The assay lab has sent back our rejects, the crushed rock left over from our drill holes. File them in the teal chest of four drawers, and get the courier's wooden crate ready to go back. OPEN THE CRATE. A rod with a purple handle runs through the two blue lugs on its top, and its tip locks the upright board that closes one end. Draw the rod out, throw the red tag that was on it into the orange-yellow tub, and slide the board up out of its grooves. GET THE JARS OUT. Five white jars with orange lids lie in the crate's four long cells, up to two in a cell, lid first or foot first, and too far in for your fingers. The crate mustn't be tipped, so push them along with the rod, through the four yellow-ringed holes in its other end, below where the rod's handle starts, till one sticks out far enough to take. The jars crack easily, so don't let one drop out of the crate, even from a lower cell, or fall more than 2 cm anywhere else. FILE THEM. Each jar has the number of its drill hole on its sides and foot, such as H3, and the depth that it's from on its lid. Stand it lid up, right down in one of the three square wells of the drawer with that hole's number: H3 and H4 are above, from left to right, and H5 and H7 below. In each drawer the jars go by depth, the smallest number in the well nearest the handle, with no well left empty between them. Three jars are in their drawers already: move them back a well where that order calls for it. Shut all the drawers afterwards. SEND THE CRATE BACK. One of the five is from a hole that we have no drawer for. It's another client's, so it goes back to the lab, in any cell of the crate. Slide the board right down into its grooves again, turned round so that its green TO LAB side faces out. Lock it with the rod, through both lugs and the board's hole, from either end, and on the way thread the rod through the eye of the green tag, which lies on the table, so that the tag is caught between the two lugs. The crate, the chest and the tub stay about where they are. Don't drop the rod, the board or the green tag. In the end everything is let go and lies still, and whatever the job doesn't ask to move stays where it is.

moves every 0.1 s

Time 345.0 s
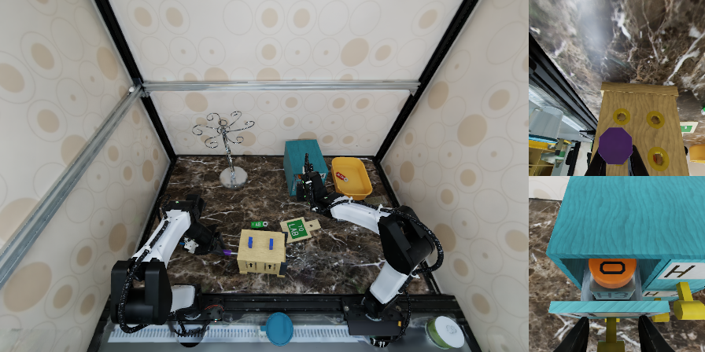C550 R545692394491561579599501511042 L467694322554583486508512599017

R495500519499497500500
R495500520
R495501518499497500500
R495501516499498500500
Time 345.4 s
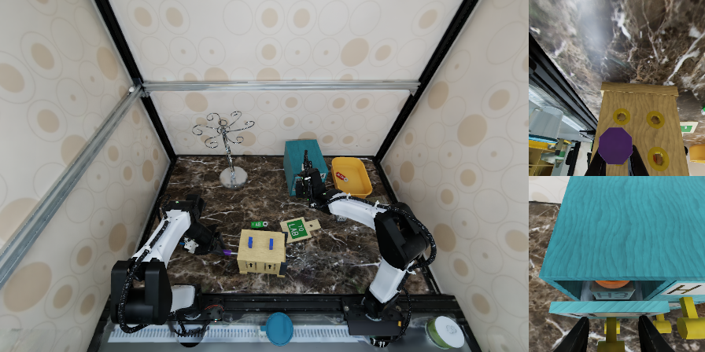C550 R545692397491561579599501510042 L467694322554583486508512599017

R495501516500498500500
R495501516500499500500
R496501516
R497500514
